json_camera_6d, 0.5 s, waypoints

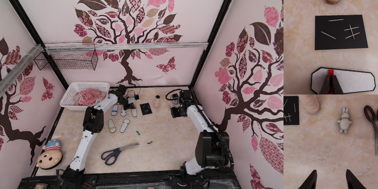R 232 127 893, -10 30 95, 97 -17 15, 52. L -68 105 1070, 60 45 66, 19 73 -66, 9. Camera 894, 0 -66 -75
{"right": {"position": [0.232, 0.127, 0.893], "rotation": [-0.209, -0.940, 0.271, 0.973, -0.172, 0.152], "gripper": 0.052}, "left": {"position": [-0.068, 0.105, 1.070], "rotation": [0.775, -0.523, -0.356, 0.187, 0.727, -0.661], "gripper": 0.009}}

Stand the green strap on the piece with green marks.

{"right": {"position": [0.232, 0.127, 0.893], "rotation": [-0.210, -0.938, 0.274, 0.973, -0.174, 0.152], "gripper": 0.052}, "left": {"position": [-0.069, 0.106, 1.071], "rotation": [0.780, -0.511, -0.362, 0.174, 0.732, -0.659], "gripper": 0.024}}
